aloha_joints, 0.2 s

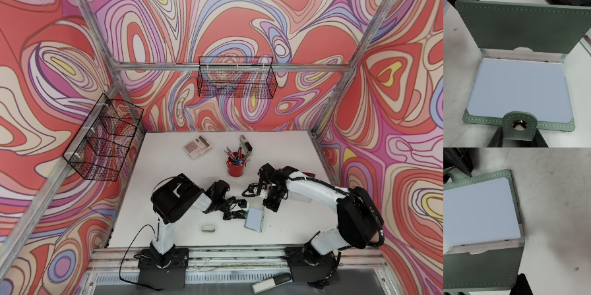R joints 34 88 56 -59 -6 -27, 192 -152 68, -9 7 -99, 86 -49 -11, 0. L joints -44 112 38 25 49 40, 175 -40 13, -21 -84 -50, -97 23 3, 21. Camera -124 74 888, 63 -1 -77, -2 -100 1
[-0.767, 1.950, 0.663, 0.432, 0.854, 0.696, 0.23, 0.588, 1.535, 0.974, -1.036, -0.098, -0.472, 0.00]

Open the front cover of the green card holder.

[-0.759, 1.949, 0.673, 0.433, 0.828, 0.670, 0.15, 0.581, 1.487, 0.830, -0.935, -0.014, -0.285, 0.01]
